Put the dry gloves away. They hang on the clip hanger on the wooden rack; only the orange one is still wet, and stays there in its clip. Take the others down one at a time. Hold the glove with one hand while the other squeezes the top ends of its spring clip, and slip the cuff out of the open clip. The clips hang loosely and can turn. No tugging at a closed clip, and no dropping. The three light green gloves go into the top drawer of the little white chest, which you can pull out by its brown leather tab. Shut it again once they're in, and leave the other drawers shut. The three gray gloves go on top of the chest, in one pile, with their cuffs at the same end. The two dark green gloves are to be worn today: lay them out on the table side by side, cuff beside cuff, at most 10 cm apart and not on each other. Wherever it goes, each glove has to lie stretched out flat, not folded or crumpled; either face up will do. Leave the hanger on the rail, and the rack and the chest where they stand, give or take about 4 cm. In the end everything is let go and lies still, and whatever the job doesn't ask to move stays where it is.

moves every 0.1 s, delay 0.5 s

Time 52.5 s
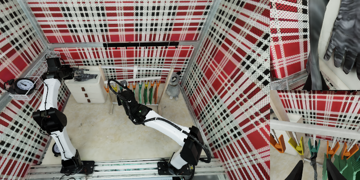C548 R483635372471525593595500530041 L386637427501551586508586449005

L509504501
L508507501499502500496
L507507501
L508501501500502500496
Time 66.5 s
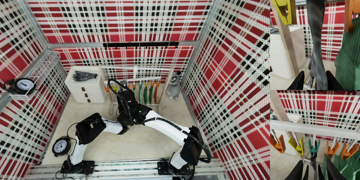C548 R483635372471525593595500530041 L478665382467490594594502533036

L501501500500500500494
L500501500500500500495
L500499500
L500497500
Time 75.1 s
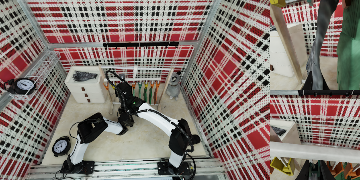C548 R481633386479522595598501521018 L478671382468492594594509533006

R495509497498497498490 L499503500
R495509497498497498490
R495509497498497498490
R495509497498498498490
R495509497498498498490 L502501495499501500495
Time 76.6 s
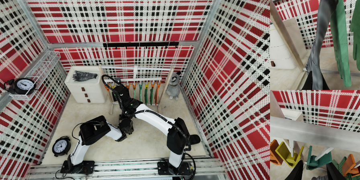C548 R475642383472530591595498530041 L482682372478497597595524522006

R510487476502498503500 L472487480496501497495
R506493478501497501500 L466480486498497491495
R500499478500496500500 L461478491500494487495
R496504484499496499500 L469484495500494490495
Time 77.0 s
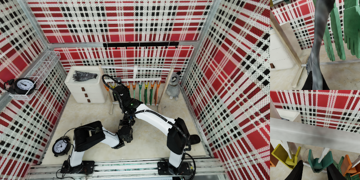C548 R477639384476528593597498526041 L487679360490499599595530510006

R498503484499497499500 L466484497500493490495
R500501484500497500500 L461482500501491491495
R502501480500496500500 L453478500501489490495
R501499484500497500500 L463480500501491491495
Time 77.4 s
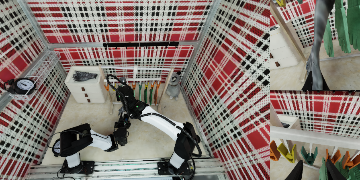C548 R482635378474524594596500526041 L478675355491503600596528508006

R505496491502498501500 L464480503501491493495
R509497496503499502500 L462482505500491495495
R513499499504500501500 L456480507500491496495
R509497500503499501500 L466483504500493496495
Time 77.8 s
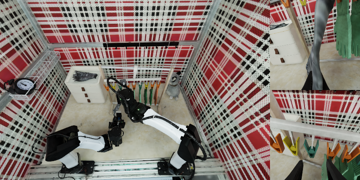C548 R484636373473525593596499528041 L467671354485504599597520514006

R510495505504500502500 L469482506499495499495
R511497507504500502500 L470483509498496503495
R513501509504500502500 L464477513497496504495
R508501506503499501500 L473478509498498502495
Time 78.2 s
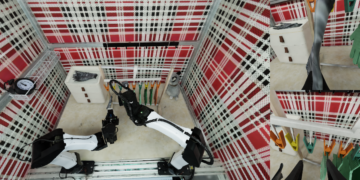C548 R487635371472523593596500529041 L456665356476504597596513523006

R501498503502498501500 L477475511497500504495
R495497499502497501500 L478472515496501507495
R495498499501497501500 L472467518495501509495
R495499499501497501500 L479471513496502507495
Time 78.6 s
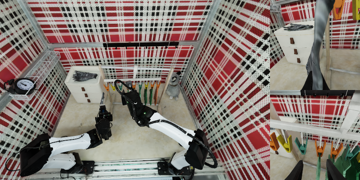C548 R492634373475519595597500525041 L445660359469505595595513530006

R495501498500497500500 L481470512494504509495
R496501498 L480470514492505512495
R497501499 L475467516492505513495
R498501499 L474464516491507515495
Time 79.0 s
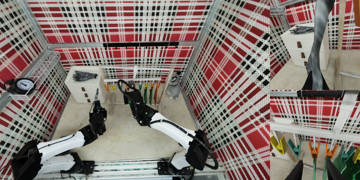C548 R494634374476517596597501525041 L436655364466508594593520532006

L476464516490509517495
L483471511491509514495
L484471511490510515495
L483472512489512517495
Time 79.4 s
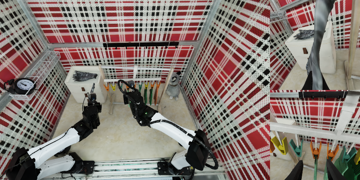C548 R493634374474517595596501527041 L427648369466511593590531529006

L477468515488512519495
L477468516487514520495
L481473516486516521495
L482476515486517521495
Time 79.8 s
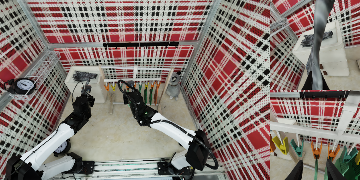C548 R492634374473517595596501527041 L420641374469517594586547520006

L483479516486517521495
L483480517487518521495
L482481518488518521495
L481482518489519521495
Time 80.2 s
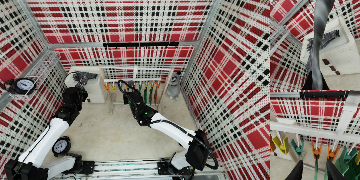C548 R492634374473517595596501527041 L409632381473524593577563506006

L481483520490519521495
L481484521491519521495
L481486521492520521495
L481488521493520522495
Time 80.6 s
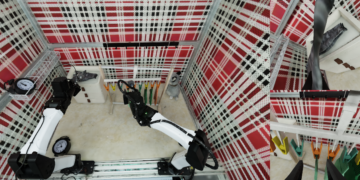C548 R492634374473517595596501527041 L400628388479534592563576486006

L481489519494520522495
L483489518496520522495
L490492520498518519495
L496494523499517515495
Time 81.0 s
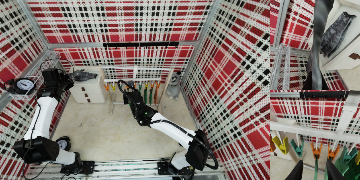C548 R492634374473517595596501527041 L391626397486542590544584468006

L504498529500514510495
L508500533501511506495
L510503534501508503495
L511502534502506501495
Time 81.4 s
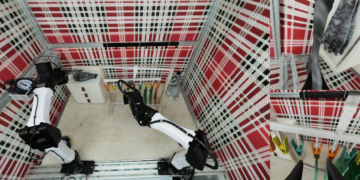C548 R492634374473517595596501527041 L383626406492546589520588456005

L514500532503506500495
L513498530504505500495
L515500523503505500495
L517502519502505500495
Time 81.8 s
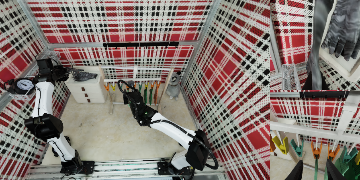C548 R492634374473517595596501527041 L382630417498548588508588453005

L520503510500505499495
L520501505500505499495
L516497500500504499495
L513497499500503499495
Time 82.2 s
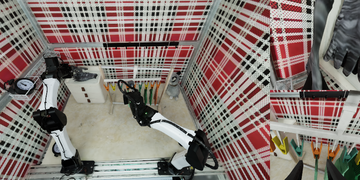C548 R492634374473517595596501527041 L385635428502548588506588452005

L512500498
L512501498499503499495
L511500498
L510493498
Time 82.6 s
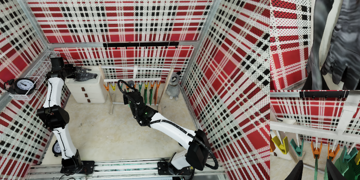C548 R493634374473517595596501527041 L390639431506550586504586450005

L510495498501502499495
L511496497
L510490497502502499495
L508488497
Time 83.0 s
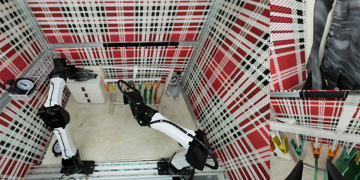C548 R493634374473517595596501527041 L392642431508553585504585447005

L506483497503501499495
L505483497503501500495
L505483497504501500495
L505483497503501500495
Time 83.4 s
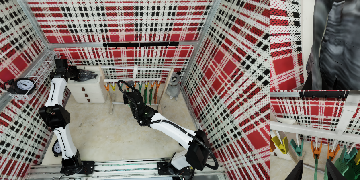C548 R493634374473517595596501527041 L394646431509555583504583445005

L505483497503501499495
L504484497503501499495
L502488498503501499495
L501492497
L500493497
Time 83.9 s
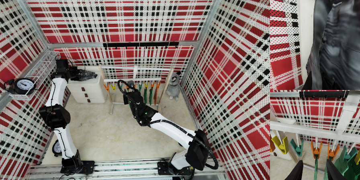C548 R493634374473517595596501527041 L395646431509555583504583445005

L500494498
L499496498
hold
L499503501
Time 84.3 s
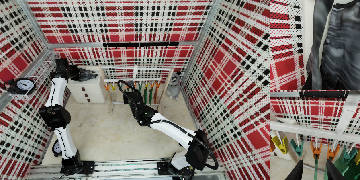C548 R493634374473517595596501527041 L396644431511554584503584446005

L499505502
L499504502
L499504502
L500503502
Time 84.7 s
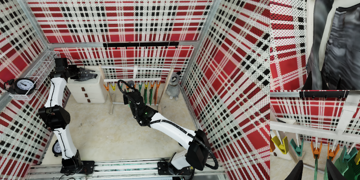C548 R493634374473517595596501527041 L396641430511552585503585447005

L500502501
L499502501
L499502501
L500502501
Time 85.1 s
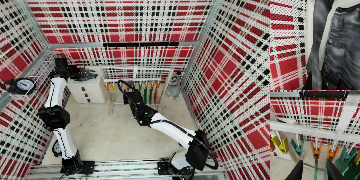C548 R493634374473517595596501527041 L396642430511552585504585447005

hold
L499502501
L499502501
L499502501500500501531
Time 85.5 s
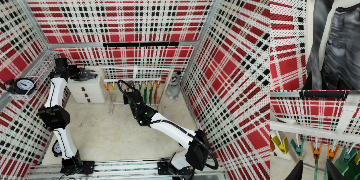C548 R493634374473517595596501527041 L396642430511552585504585447005

L500502501500500501531
L499502501499500501522
L499502500
L499502500
L499502500
L499502500
L499502500
